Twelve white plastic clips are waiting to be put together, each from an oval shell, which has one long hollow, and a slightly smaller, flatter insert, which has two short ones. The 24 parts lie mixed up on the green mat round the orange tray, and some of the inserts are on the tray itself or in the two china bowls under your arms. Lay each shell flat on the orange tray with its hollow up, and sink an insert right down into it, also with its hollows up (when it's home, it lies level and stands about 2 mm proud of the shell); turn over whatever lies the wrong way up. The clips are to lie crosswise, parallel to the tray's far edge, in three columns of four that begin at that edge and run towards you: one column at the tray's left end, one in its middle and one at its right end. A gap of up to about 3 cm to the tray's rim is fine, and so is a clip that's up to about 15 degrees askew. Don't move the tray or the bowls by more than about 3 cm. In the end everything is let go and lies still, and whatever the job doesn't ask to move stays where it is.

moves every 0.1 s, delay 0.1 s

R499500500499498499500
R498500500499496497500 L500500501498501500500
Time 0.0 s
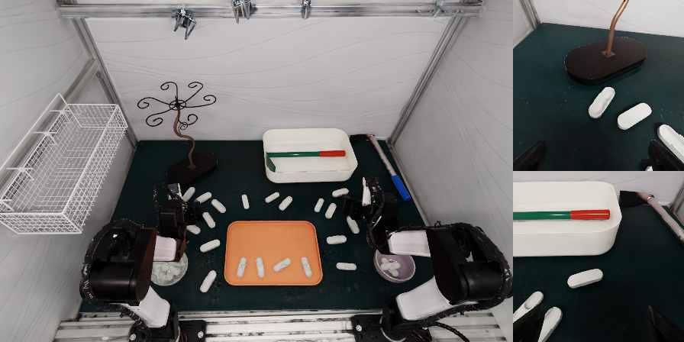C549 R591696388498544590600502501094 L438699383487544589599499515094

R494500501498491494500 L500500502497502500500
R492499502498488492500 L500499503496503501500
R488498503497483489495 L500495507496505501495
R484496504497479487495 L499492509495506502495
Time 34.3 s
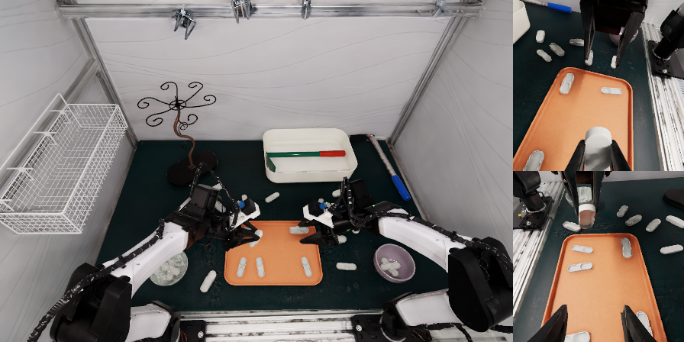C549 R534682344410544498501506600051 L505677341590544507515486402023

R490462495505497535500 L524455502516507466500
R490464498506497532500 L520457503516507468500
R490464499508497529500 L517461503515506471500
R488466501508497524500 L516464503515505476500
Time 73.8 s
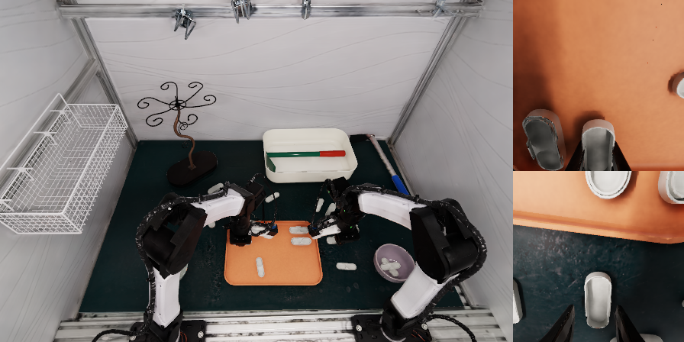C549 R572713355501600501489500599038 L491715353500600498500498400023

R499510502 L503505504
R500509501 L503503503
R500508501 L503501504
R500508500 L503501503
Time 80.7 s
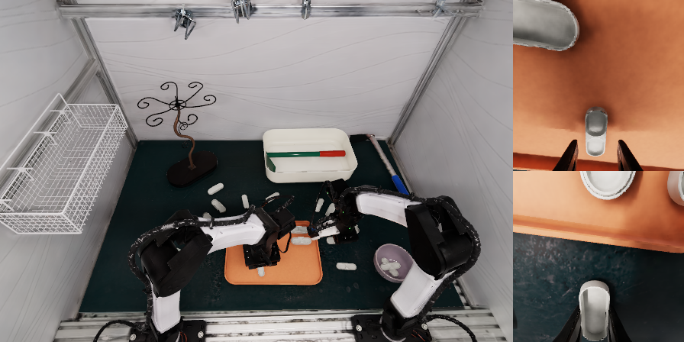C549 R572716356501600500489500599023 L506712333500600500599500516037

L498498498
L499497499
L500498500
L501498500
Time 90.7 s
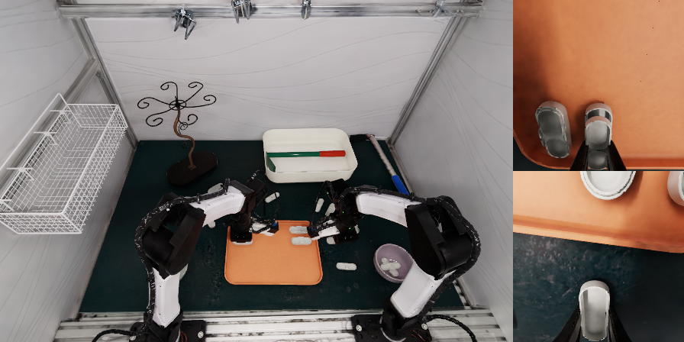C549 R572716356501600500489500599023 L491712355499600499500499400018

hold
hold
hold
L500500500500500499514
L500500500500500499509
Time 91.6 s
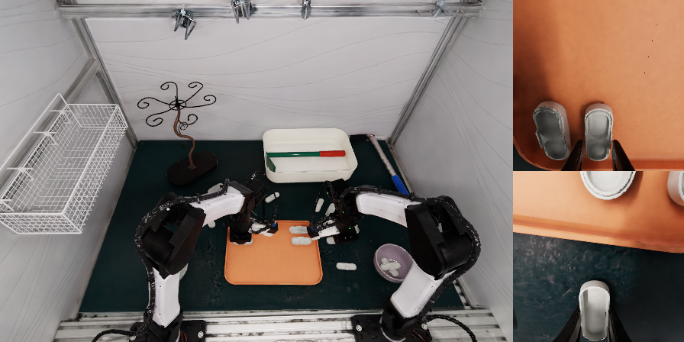C549 R572716356501600500489500599023 L491712355499600499500499400028

L502498500
L501498500
L501498500
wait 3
R500497500 L501497500
R500495500 L500495500
R500488500 L500491500
R500481500 L500486500
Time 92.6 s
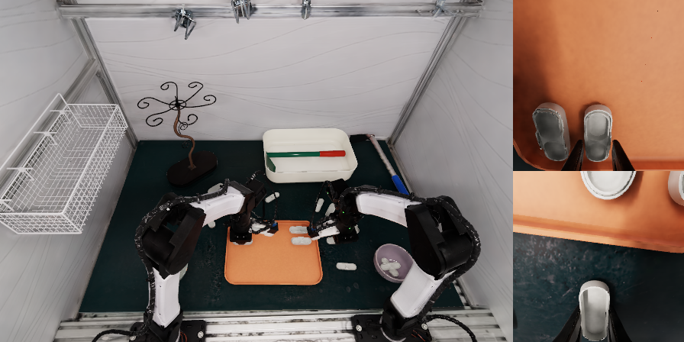C549 R572716355501600499489501599023 L491712354500600499500499400028

R499472501 L501479501501497500500
R497465502 L502473504502495500500
R495464500 L502471507502490499500
R494467497 L501472508502485500500
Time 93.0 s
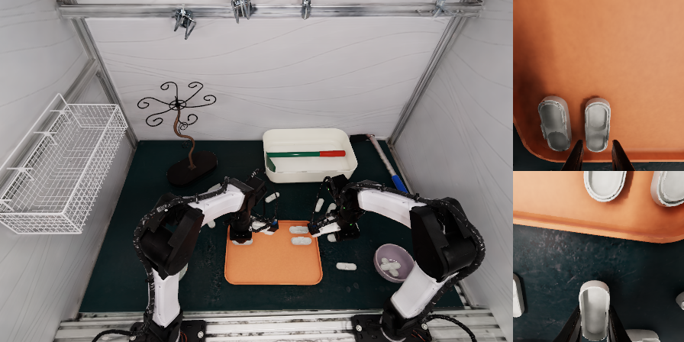C549 R572709356501600500489500599023 L491708355500600499502499400028

R492475494500502499500 L500479509501479500512
R489480492 L499483511500475501512
R486486492 L499489515500472501507
R485488493501503500500 L499494518499471501500
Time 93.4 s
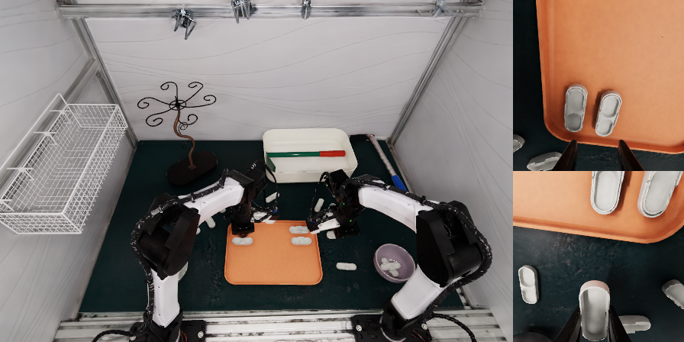C549 R569704354501600498489502599023 L492702359501600501521501402038

R483489494502504500500 L499501519498471502500
R481489495503504501500 L499505519497470502500
R479490496503504501500 L500505520497470502500
R479490497503504501500 L500504521498470501500
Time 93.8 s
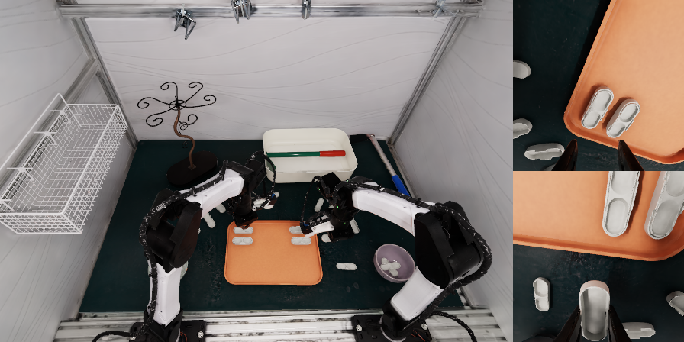C549 R563704351502600498490503599023 L492701366501600501546501411038

R479490497503504501500 L500503522498470501500
R479491496503504501500 L500503521498470502500
R479492495502504500500 L500504522498470502500
R479493495502505500500 L500504521498470502500
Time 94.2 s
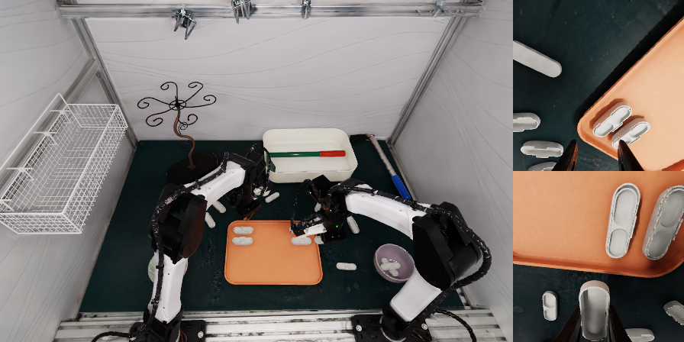C549 R557703349501600499491501600023 L493701374502600502568500427038

R479493496502505500500 L499505520497470502500
R480496496501505500500 L499505521497470502500
R480497495500504499500 L499505521497470502500
R480498495500504499500 L499506520497470502500
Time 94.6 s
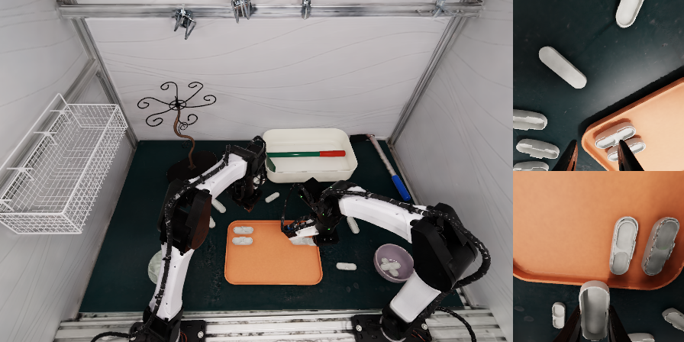C549 R551702347501600500494500600023 L494701382502600502585500448038

R480498495501504500500 L498506518497470502500
R481497495501504500500 L498506517497470502500
R483499497501504500500 L497508514497470503500
R484500498501504500500 L497510513497470503500
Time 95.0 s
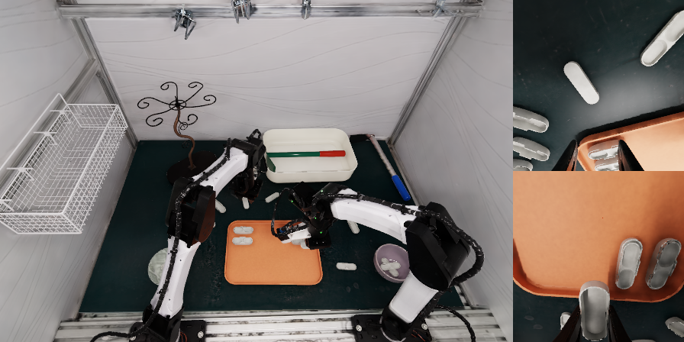C549 R545702345501600499496501600023 L495701389502600502597498476038

R487505499501504500500 L497515509497470503500
R488508500501504500500 L496519508497469503500
R489511502502504500500 L496522505497473503500
R491513502502503501500 L496521505498477502500
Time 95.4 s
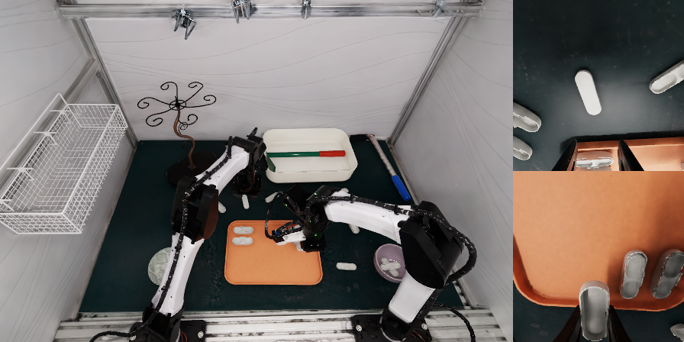C549 R543704344502600499498501600023 L494704391501600501600499499038

R493512502502502501500 L497520505499482502500
R496510501 L498516504500487502500
R496510501 L497519502499490503500
R497510501 L497521501498492503500
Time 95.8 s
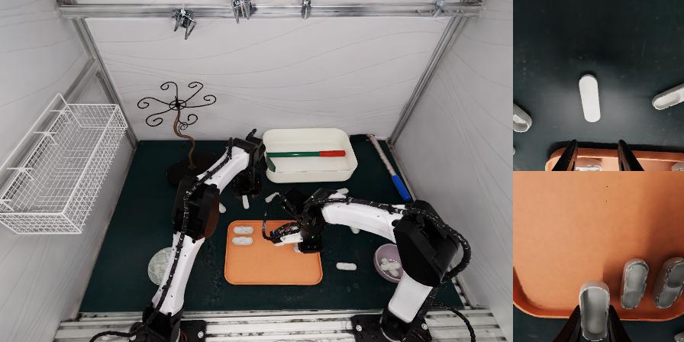C549 R542707344501600500499500600023 L495706392502600501599497513038

R497511501 L496522500498492503500
R497510500 L496521500498493503500
R497508501 L496521500498495503500
R497508500 L497519501499496503500
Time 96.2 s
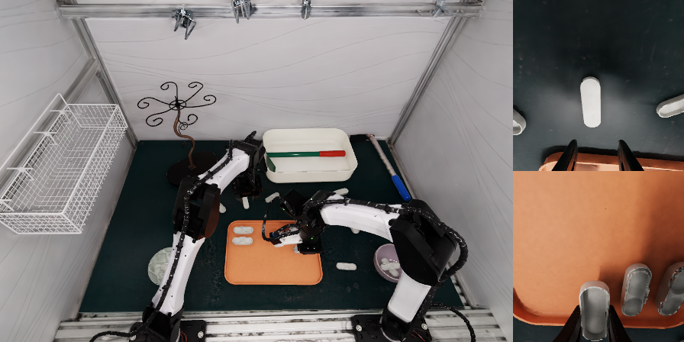C549 R542709344501600500500500600023 L495708392502600501599498517038

R497506500 L496517500499497503500
R498505500 L496516499498497503500
R498504500 L496514500498498503500
R498504500 L496513500499498503500
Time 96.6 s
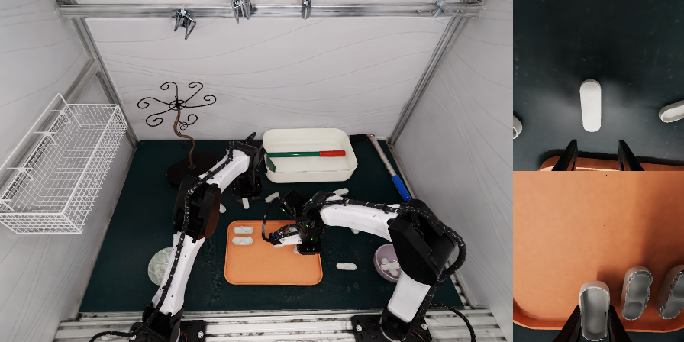C549 R542710344501600500500500600023 L495709392502600501598498518038

R498504499 L496512501499498503500
R499504499 L496511500499498503500
R499503499 L496508500499499503500
L497504501
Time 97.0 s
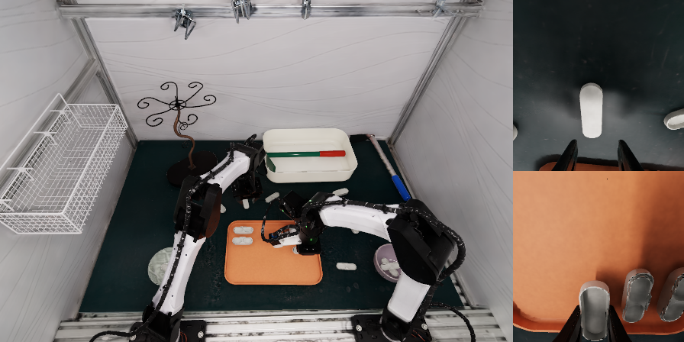C549 R541711344501600500500500600023 L494712392501600499598499519038

L498500501
L499498501
L499497501
L500497501
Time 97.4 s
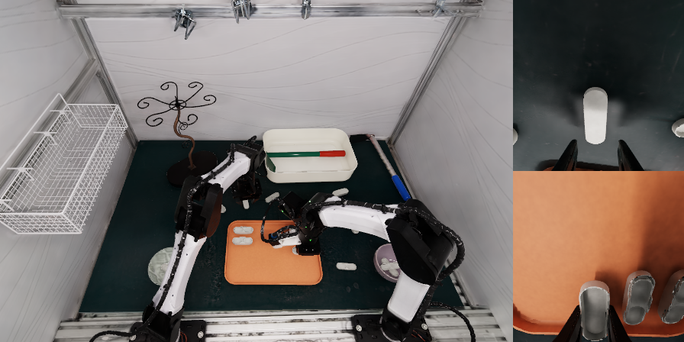C549 R541711344501600500500500600023 L494713392499600499598501519038

L500498500
L501498500
L501498500
L501498500
L501498500
L501498500
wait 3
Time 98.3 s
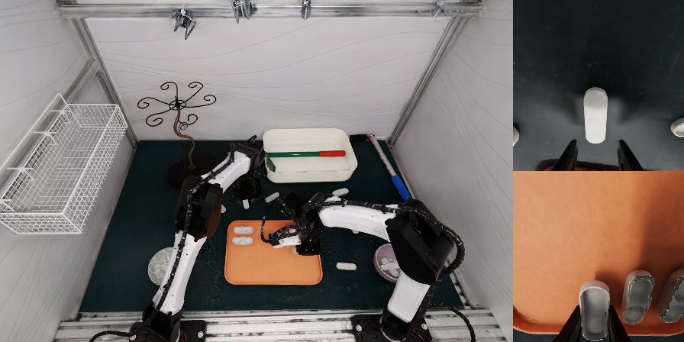C549 R541711344501600501500499600023 L494712392499600500598501519038

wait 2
R500502500 L500502500
R500504500 L500504500
R500506500 L499505500
R500508500 L499508500
R500507501 L499510500500499500500
R499507502501501500500 L498512499
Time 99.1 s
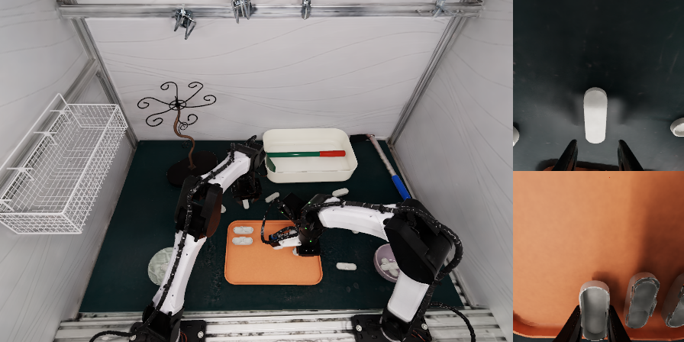C549 R542713344502600500500500600023 L494712392500600500598500519038

R499507502 L498513499
R499507502 L498513499
R499505501 L499511500
R499503502 L498510499
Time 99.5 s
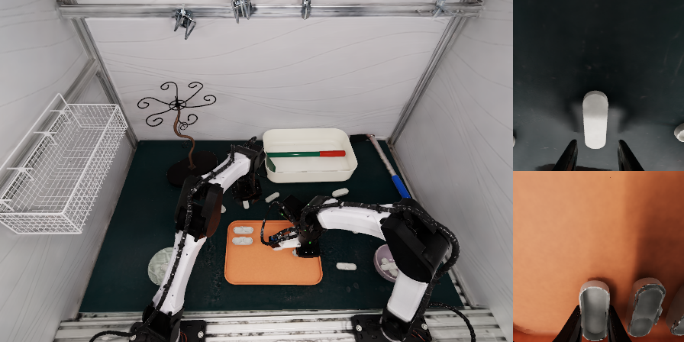C549 R542715344502600500500500600023 L494714392500600500598500519038

R499501502 L498509499
R499501501 L498508499
L498507499
L498508499
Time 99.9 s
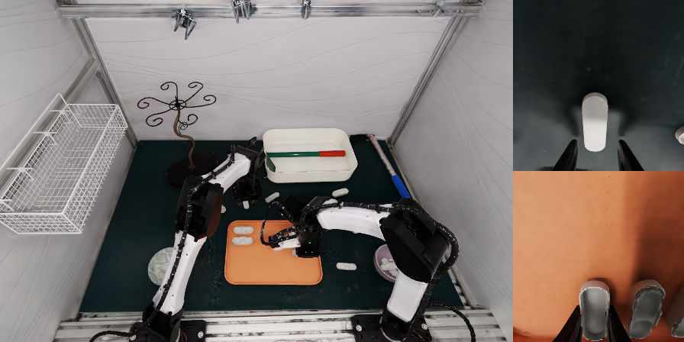C549 R541715344502600501500499600023 L494714392500600500598500519038

L498507499
L498505499
L499503500
hold
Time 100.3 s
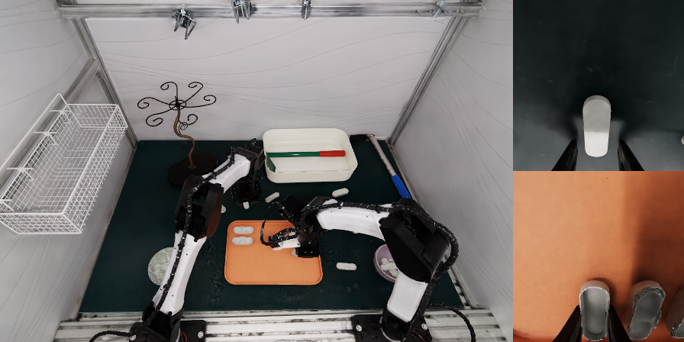C549 R541715344502600501501499600023 L493716392499600500598501520038

hold
hold
hold
R500500500500500500514 L500500499500500500473
R500500500500500500510 L500500499500500500473
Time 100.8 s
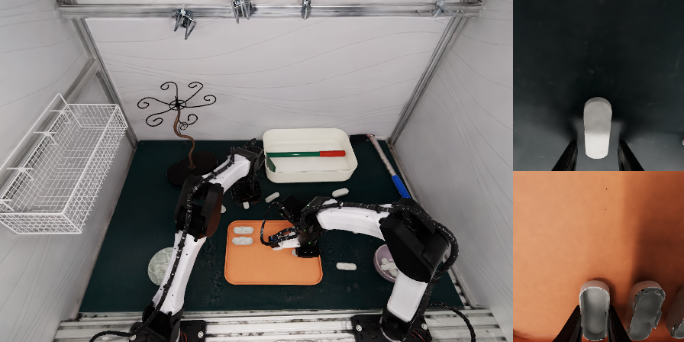C549 R541715344502600501501499600026 L493716392500600500598501520027

R500500500500500500506 L500500500500500500485
L500499500500500500495
L500499500500500500495
L500499500500500500495
R500498500 L500497500500500500505
R500496500 L500494500
R500490500 L500486500
R500483500 L500479500
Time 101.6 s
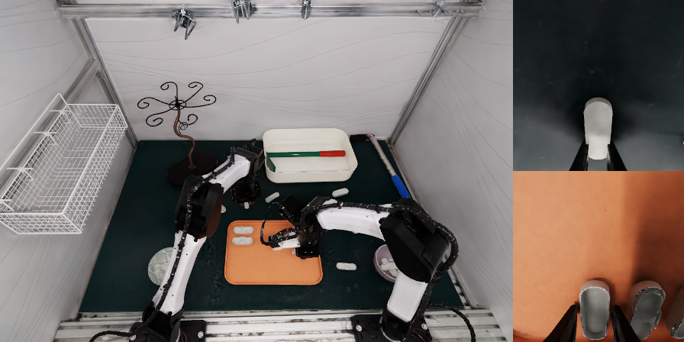C549 R541715344502600501501499600033 L493716392499600500598501520018

R499474500499501503500 L500469500501502497500
R497466502499501506500 L501462501503503495500
R496460503498503511500 L501458499505505491500
R495457502497504515500 L504450499509507487500
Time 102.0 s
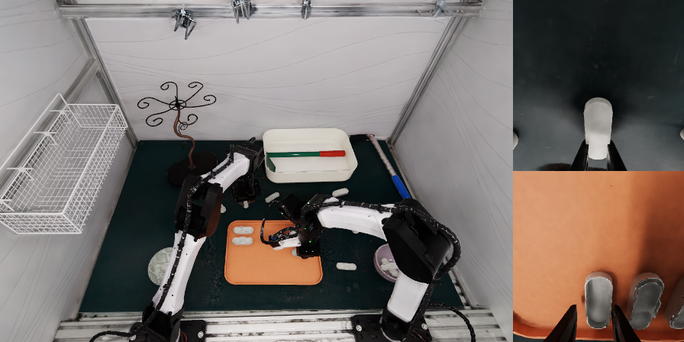C549 R541710343501600499502501600033 L492713391500600498598500520018

R495460501494506519518 L507448496513510482500
R493464498493505522518 L512452496516513478500
R490467497492505525511 L516460493518514475500
R488468497492505526500 L520466493519515474500
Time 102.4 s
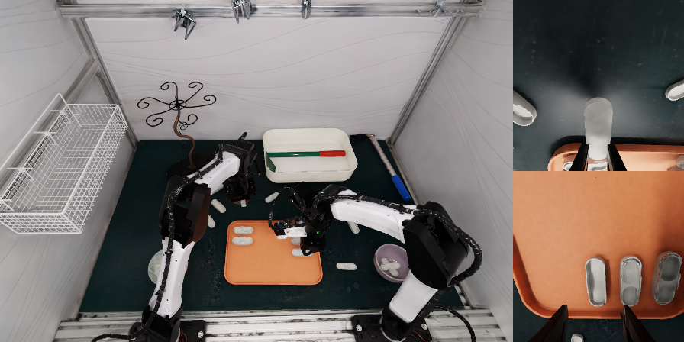C549 R541702345484599494510508599050 L491704386514599504598486512018

R488468495492505527500 L523466490520516473500
R488469494492505527500 L526462489522516472500
R487468495492504528500 L528457486523516471500
R486466496493504529500 L528454484523516471500
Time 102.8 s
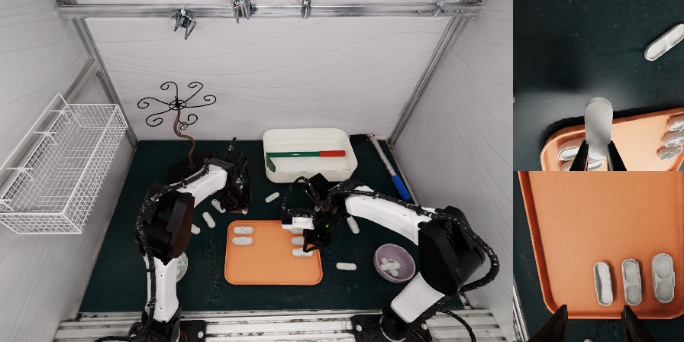C549 R541697344464592487516520597050 L493702376534593511594466499018

R485465497494505530500 L529453483524516471500
R485464497494505530500 L529453481523516471500
R485462498494505530500 L528454479523516471500
R485462499494506530500 L529453478523516471500
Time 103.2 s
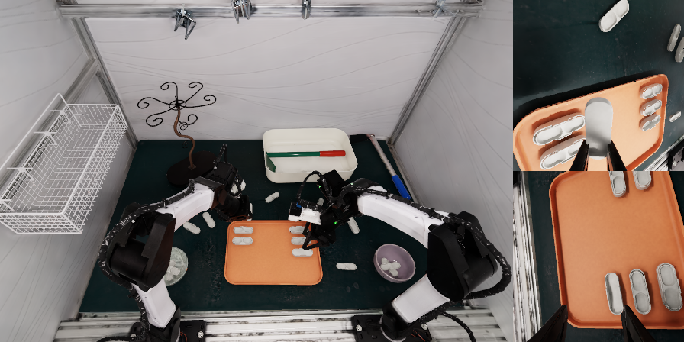C549 R539691343443580484517531593050 L497696366555581518583447484018

R486462499494507530500 L529452476524516471500
R486460498494507530500 L529451475524517471500
R486458500495507530500 L528450474524517471500
R487457501495507531500 L528449472524518471500
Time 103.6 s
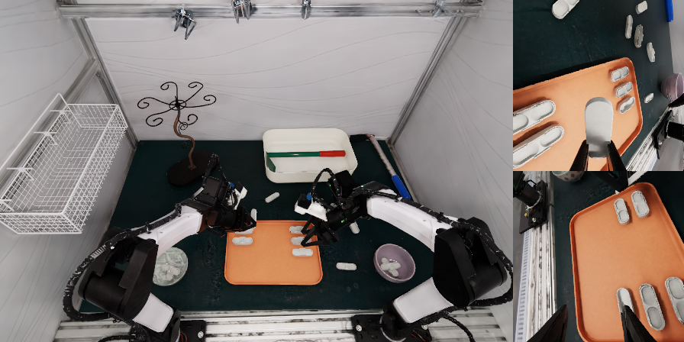C549 R536685342425564483517543589050 L501691356573565521568434469018

R488458502495507531500 L527450471524517471500
R489459502495507531500 L526450471523517470500
R490459503496507531500 L524451474523517470500
R491459504497507530500 L521452477524517470500
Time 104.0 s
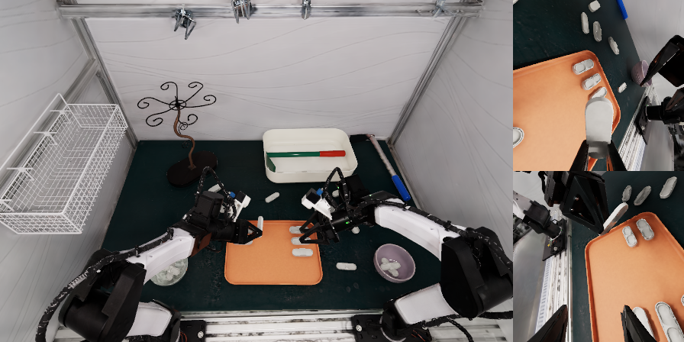C549 R534680341411544487515555582050 L506686346587545519548426453018

R493460506497506530500 L518453481524517470500
R494461507498506530500 L516453483525517470500
R494463508500505528500 L515456487525516472500
R493462507503504526500 L514461489523515475500
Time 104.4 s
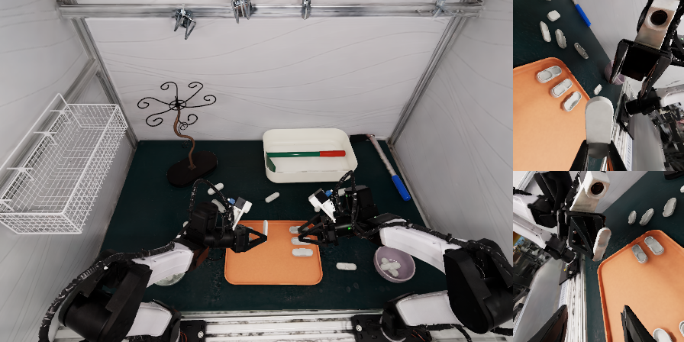C549 R533678341403523493511568573050 L509682342597523513526424440018

R490461507506503523500 L515463491521513478500
R488466505507502519500 L515463492520511482500
R489469502507501515500 L513466492518509485500
R490470501509501512500 L512469492516507489500
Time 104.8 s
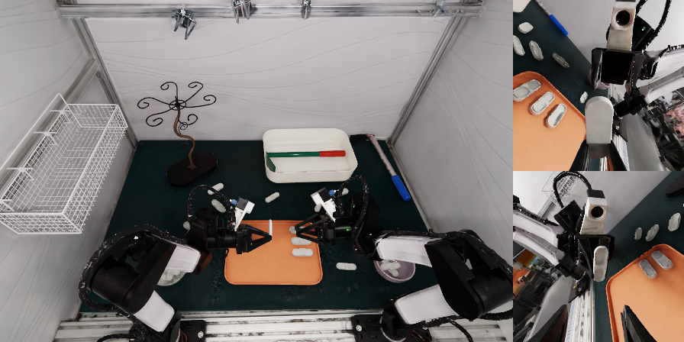C549 R529675342400508496503572569051 L513679341599508508511427432018

R492472503510502509500 L511474493513505492500
R492479503509502506500 L512478494511505493500
R494485503508501504500 L510480497510503494500
R495488504507501503500 L509481500510502495500
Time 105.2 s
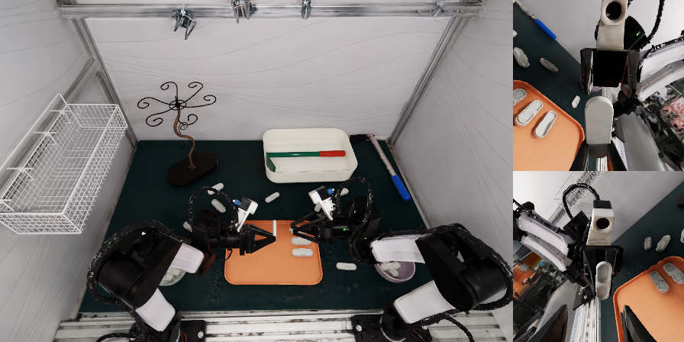C549 R527671342400503496499570571051 L515678339600505504507429430018

R496489504507502503500 L508479501510502495500
R496488504507502503500 L507479501510502495500
R497487504507501503500 L506480501510502495500
R499487505507501503500 L505481500509502495500
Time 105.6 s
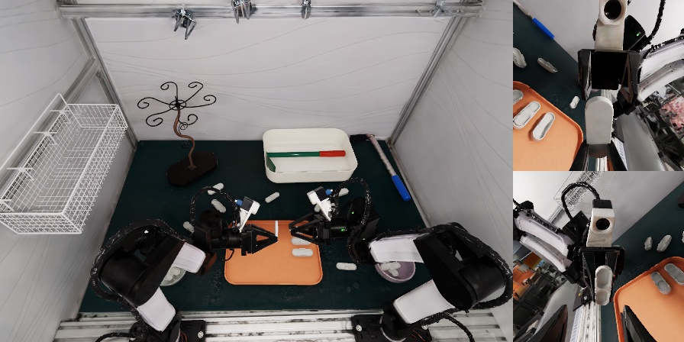C549 R526672342400503497500570571051 L516678339600505504506429430018

R499487505507501503500 L505481500509502495500
R499487505507501503500 L505481500509502495500
R499487505507501503500 L504484500508501496500
R499488504507501503500 L502489500506501497500
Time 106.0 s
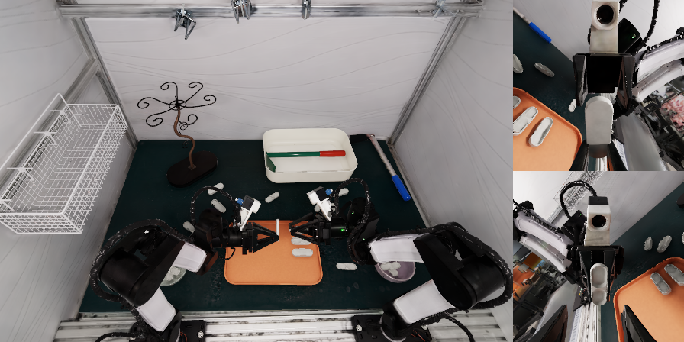C549 R526671342400502497499569572051 L517675340600502503504432426018

R500490504505501502500 L500493499504501498500
R500494502503501501500 L500495500
R500497501 L500497500
hold
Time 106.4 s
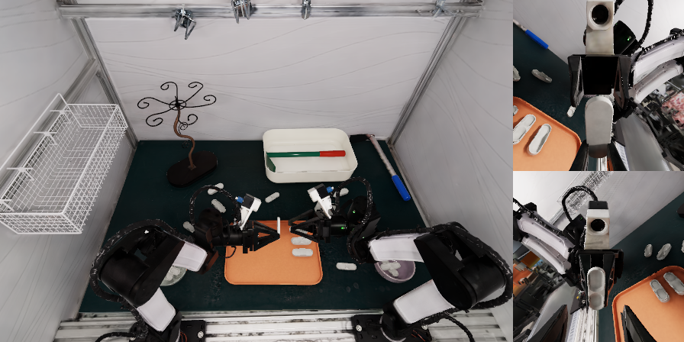C549 R526669343400501498499566575051 L518673340600500503502435424018

hold
hold
hold
hold
hold
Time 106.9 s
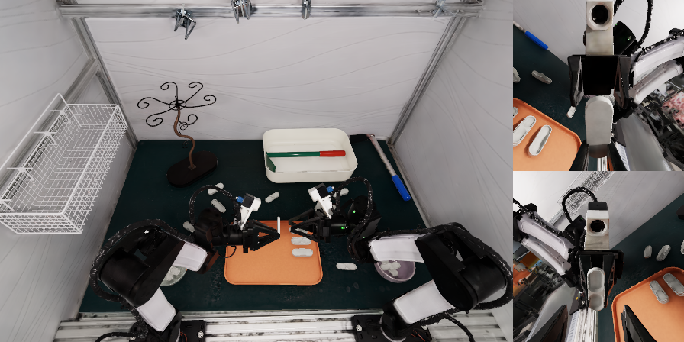C549 R526668343400501498499566575051 L518673340600500503502435424018

hold
hold
R499501500
R497501500
R494500500
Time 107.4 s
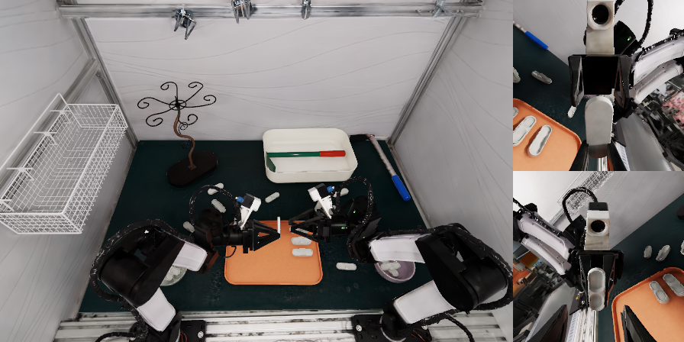C549 R526669343400501498499566575051 L518673340600500503502435424018

R491500500
R489500500
R489501501
R489503502
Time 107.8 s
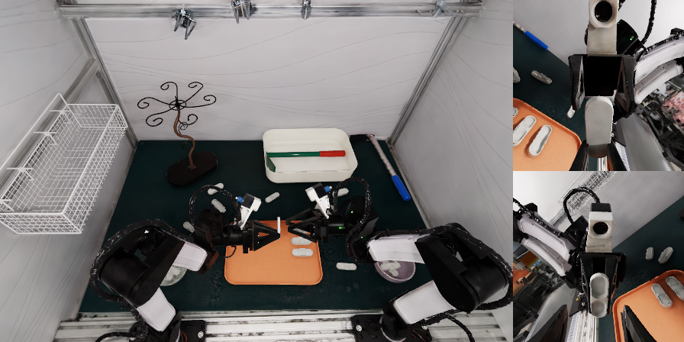C549 R523667342400500497498565576051 L518673340600500503502435424018

R489504503
R492506503
R492507502
R492507502
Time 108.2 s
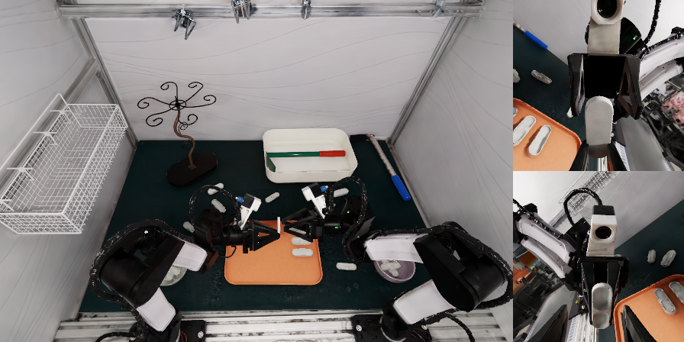C549 R520667343400500498498565576051 L518673340600500503502435424018

R492506502
R493506502
R494506502
R495507502
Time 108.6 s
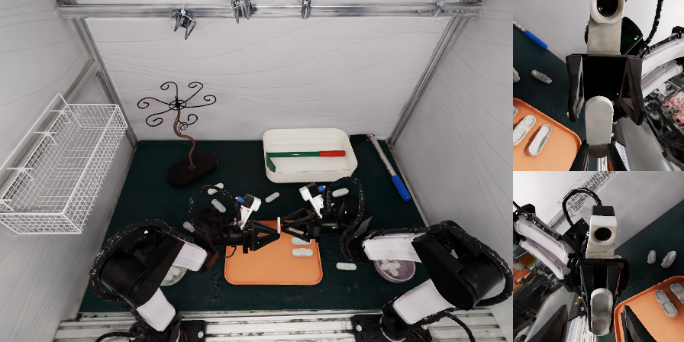C549 R519667343400500498499565576051 L518673340600500503502435424018

R496507502
R497506502
R497506501
R498506501
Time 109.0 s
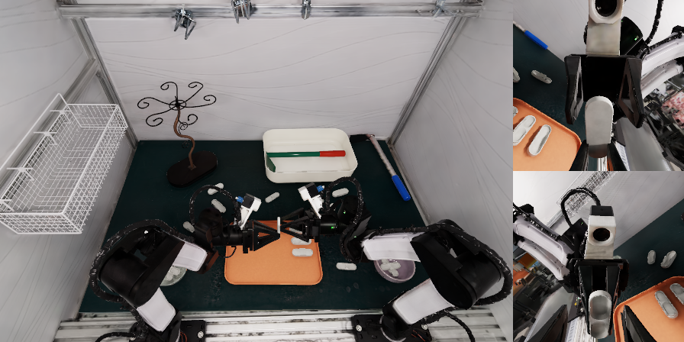C549 R518667343400500498499565576051 L518673340600500503502435424018

R498505500
R499503500
hold
hold
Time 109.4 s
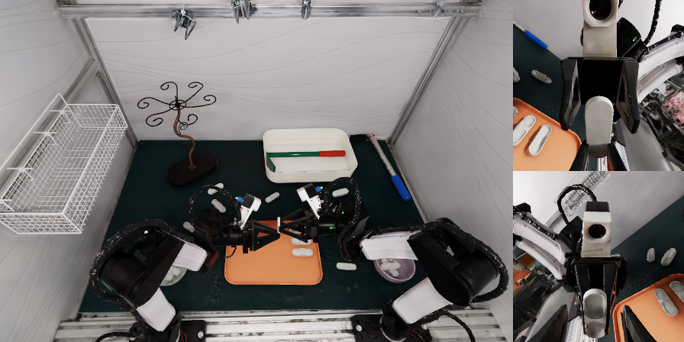C549 R518669343400501498499566575051 L518673340600500503502435424018

R500499500501500500461
R500499500501500500461 L499500500
R500499500501500500478 L500500500
R500499500501500500495
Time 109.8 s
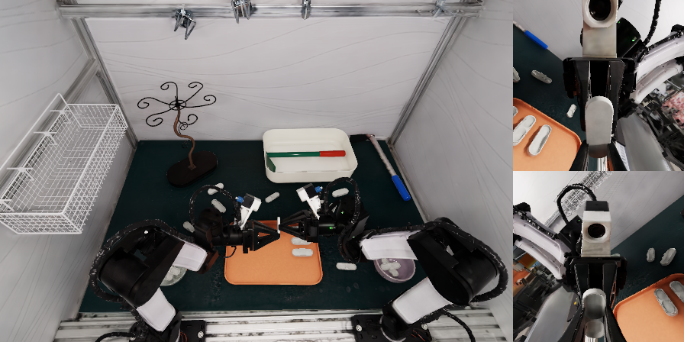C549 R518669343400501498499566575018 L518673340600500503502435424018

R500499500501500500495
R500499500501500500495
R500499500500500500505
hold
L500500500500500500521
L500500500500500500521
L500500500500500500514
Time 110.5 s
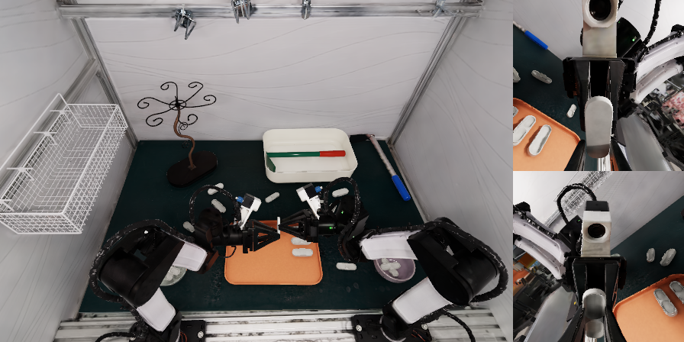C549 R518669343400502498499565576018 L518673340600500503502435424037

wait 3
R503499499 L498500500
R505499499 L496500500
R510499499 L491500499
R515500499 L486501499
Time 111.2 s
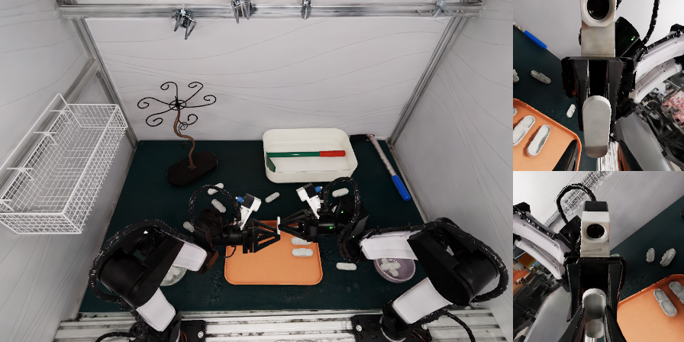C549 R518668343400501498499565576018 L517672340600500502501436424037

R521501499 L479503499
R525504496 L476506497
R524505494499497497500 L477507495498500503500
R522506492500495494500 L479506494499500505500
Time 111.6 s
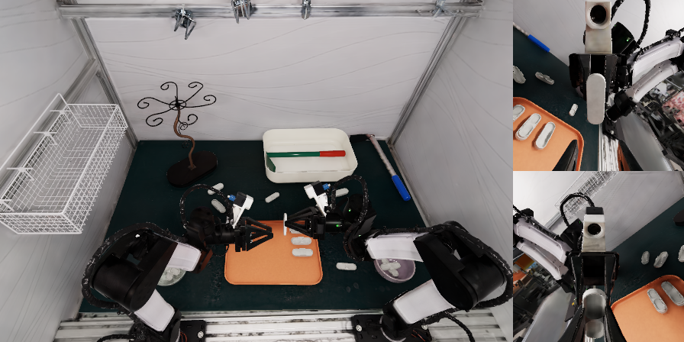C549 R524667345400501501501564577018 L511671341600500504503436423037

R517508492501494490500 L483507496499500509500
R513510492502492486500 L486512499498500512500
R509513494503491482500 L487519507497500517500
R508520493503490478500 L487523514497499520500
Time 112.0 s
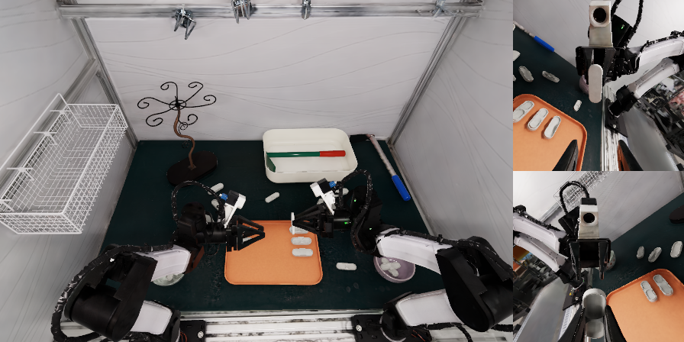C549 R527665346401511497504557582018 L506669341600507505508441420037

R509530489501490474500 L482527521497498523500
R511536486500490472500 L478533522496498524500
R512540486500491472500 L474536525495498523500
R513543485499491473500 L472541526494498523500
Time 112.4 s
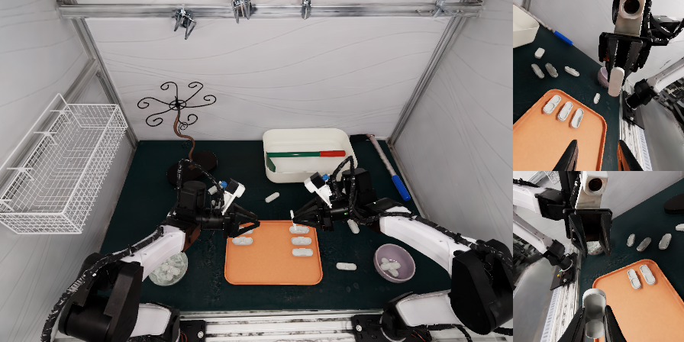C549 R529668347406534493511548587018 L501670352596524510521448418037

R512538484498492478500 L475540520493499519500
R511532487499493480500 L475536519494500518500
R510528490501493482500 L475532521496500517500
R509525492501493483500 L474529526497500516500
